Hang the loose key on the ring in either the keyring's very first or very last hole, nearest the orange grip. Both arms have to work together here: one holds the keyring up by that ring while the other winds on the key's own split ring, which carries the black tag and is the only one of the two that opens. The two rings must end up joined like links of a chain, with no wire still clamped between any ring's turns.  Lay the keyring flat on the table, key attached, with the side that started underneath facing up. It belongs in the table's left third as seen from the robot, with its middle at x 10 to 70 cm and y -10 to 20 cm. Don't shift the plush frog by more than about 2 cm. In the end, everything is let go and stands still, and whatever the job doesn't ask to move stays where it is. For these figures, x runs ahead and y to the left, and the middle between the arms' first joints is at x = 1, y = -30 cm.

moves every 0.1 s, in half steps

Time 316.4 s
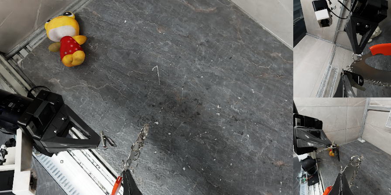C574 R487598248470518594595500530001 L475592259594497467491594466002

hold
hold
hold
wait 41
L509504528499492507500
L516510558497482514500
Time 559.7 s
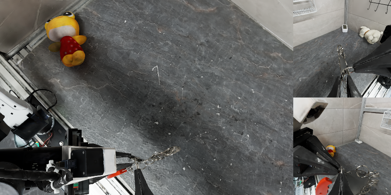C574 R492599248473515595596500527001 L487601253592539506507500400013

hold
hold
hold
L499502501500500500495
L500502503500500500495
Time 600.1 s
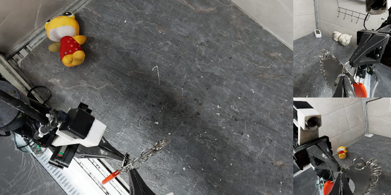C574 R489599248466514593590533528001 L484601253589525462467480408003

R517500500493506527500 L504470516486470486500
R517500500493506527500 L504468516487470485500
R517502500492506526500 L504468516487470485500
R516502501490506527500 L504466516489470483500
R516502501490508527500 L504466516489472483500
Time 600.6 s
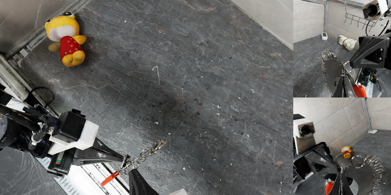C574 R490598248464512592584547527001 L484601253594520474478478405003

R516504501490508527500 L506466517487474482500
R514506500490506527500 L506468514484476482500
R514506500490506527500 L506468514484478482500
R514506500490504527500 L504466516483478480500
R511504500490504527500 L504466516484478479500
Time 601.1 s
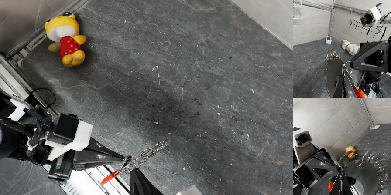C574 R490598248463511592577559524001 L484600253597514481485475404003

R511506500490504527500 L504466516484478479500
R510506499490504527500 L503466514486480480500
R510506499490504527500 L503464514484480482500
R510508499489504526500 L504466516486478480500
R510510499489504526500 L504468516486478480500
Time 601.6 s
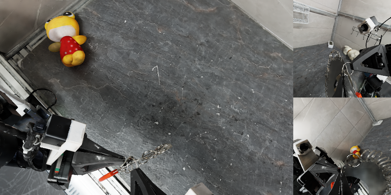C574 R491598248463508592568571521001 L484599253599506489491471405003

R510514499487502524500 L504470516487476482500
R510514499489502526500 L504468516489476483500
R507512499487502527500 L504468516490478482500
R507514499486502526500 L503470517490478482500
R506516500486500526500 L501470516490478482500
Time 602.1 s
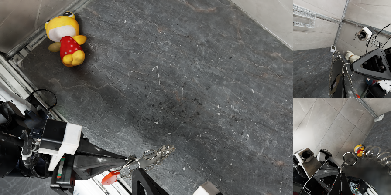C574 R492597248463506593555581517001 L485599252600498498498468405003

R504518499486500526500 L501470516489478483500
R504518499486500526500 L500470517489478483500
R501518499486498526500 L500472517489480483500
R501520499485498524500 L500474517489478483500
R500520497485498524500 L500474517490478484500
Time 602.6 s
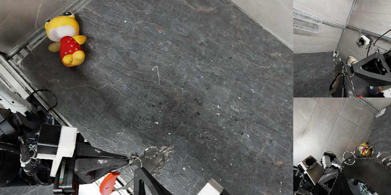C574 R492597248463503593544589514001 L486598252600492506503466406003

R500522497485498524500 L499474516489480486500
R500522497485496524500 L500474517489480486500
R500524497485496524500 L500476517489480486500
R497526497485496524500 L500478517491478486500
R496526496483496526500 L497478517491478486500
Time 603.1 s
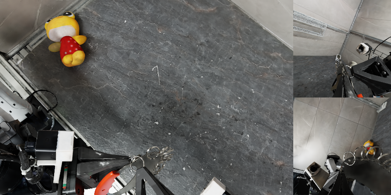C574 R493597249463500593529595511001 L487598252598487517511464408003

R497526497482496524500 L497478517491478486500
R497524497482496524500 L497476517491480486500
R497526497483496517500 L497478517491484489500
R496528496486496511500 L494480517494490492500
R494530497487494504500 L494482517494492494500
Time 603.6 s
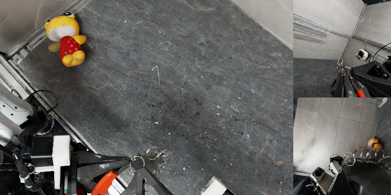C574 R493596249463498593517598509001 L487597252596482523515462409003

R496532496487496501500 L496486516493494496500
R497532497487496499500 L496486516493494496500
R497534497486496497500 L496488516493494496500
R497534497487496496500 L497490514494494497500
R496536496487496496500 L497490514493494496500
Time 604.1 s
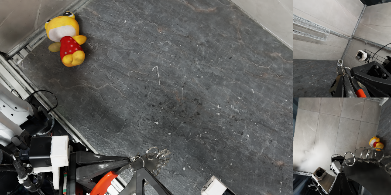C574 R493595248462497593515598509001 L487596252595481523515463408003

R497534497487498496500 L497490514491496497500
R496534499487498496500 L497490514491496497500
R496532499487498496500 L497490514491496497500
R496532499489498494500 L496490513491496497500
R494532500489498494500 L496490513491496497500
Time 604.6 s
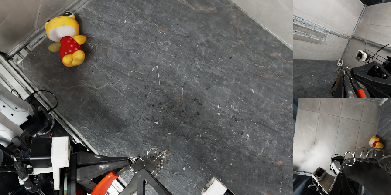C574 R493596248462497593514599509001 L487596252595481523515463408003

R494530500489498494500 L496490513493496499500
R496530501489498494500 L496490513494496497500
R496530501489498494500 L497490511494496497500
R496528501489498494500 L497490511494498497500
R496528501490498493500 L497492509
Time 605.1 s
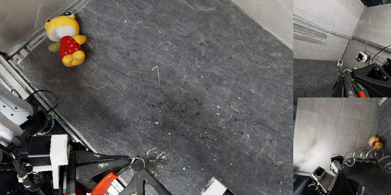C574 R493596248462498593514599508001 L487596253595481524515461409003

R496528501490498493500 L497492509
R496528501490498493500 L499492507
R496526501490498493500 L499492507
R496526501490498493500 L499492507
R496526501490498493500 L499492507
R496526501491498494500 L499492507
R496526501491498494500 L499492507
R496524501491498494500 L499492507
R496524501491498494500 L499492507
R496524501491498494500 L499492507
R496524501491498494500 L499492507
R496524501491498494500 L499494507
R496524501491498494500 L500494506
R496524501491498494500 L500494506
R496524501491498494500 L500494506
R496524501491498494500 L499492507499498499490
R496524501491498494500 L499490507499498499514
R496524501491498494500 L497488509499498499496
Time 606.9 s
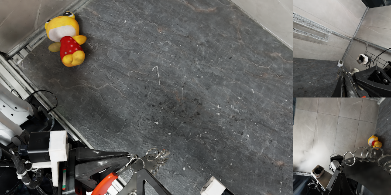C574 R493599248461502592515599504001 L486594257593481530518455413005

R496522501491498494500 L499486504500500500495
R503482503506502500500 L510508462520512508500
R506450506518504504500 L524532433537518517500
R506442506523504506500 L528540423544520518500
R506442506521504504500 L528536423544522518500
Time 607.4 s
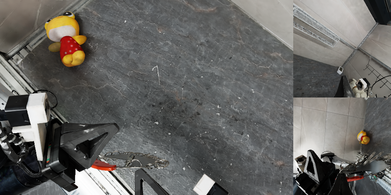C574 R492607247460512591519598495001 L482588265590480539521441422000

R504444504520504506500 L528534423544522518500
R504450504517504506500 L528532423544522518500
R504458501516504504500 L528534423544522518500
R504474501510502504500 L529538422545522520500
R501488501 L531540421545522520500
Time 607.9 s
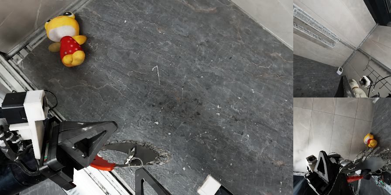C574 R492600248461504592517599503001 L482587265590480540521440422000

L531540421545522520500
L529540419545522520500
R499504499 L529538425543520517500
R499504499 L524532433540520514500
R500504500 L520524449534516511500
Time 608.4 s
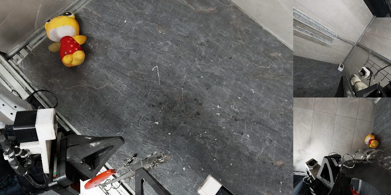C574 R492599248461502592516599504001 L484590260592481535521448417000

R500504500 L511516466526512508500
R499504499 L508516477521508507500
L507516484514506506500
R500504500 L503514491510502504500
L501510499
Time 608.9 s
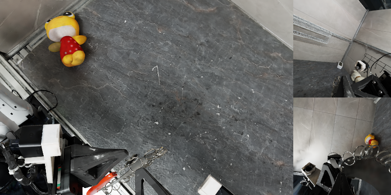C574 R492600248461503592516599504001 L486591255594480527516458411000

L500506503
L499502504
L499500504
L499500504
L499500504
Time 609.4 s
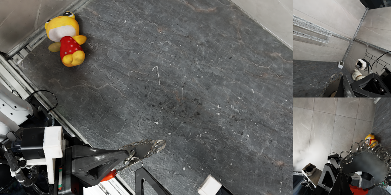C574 R492600248461503592516599504001 L486592255594480526517460410000

L499500504
L499500504
L499500504
hold
hold
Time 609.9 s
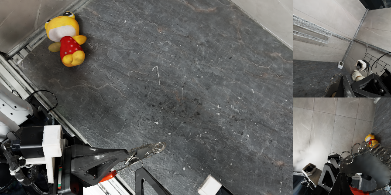C574 R492600248461503592516599504001 L486592255594480527517459410000

hold
hold
hold
hold
hold
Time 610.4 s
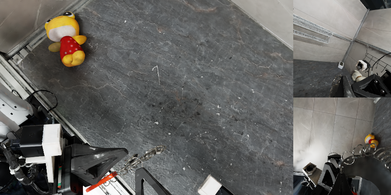C574 R492600248461503592516599504001 L486592256594480527517459411000

hold
hold
hold
hold
hold
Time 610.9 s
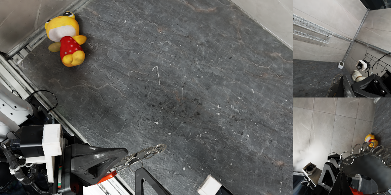C574 R492600248461503592516599504001 L486592256594480527517459411000

hold
hold
hold
hold
hold
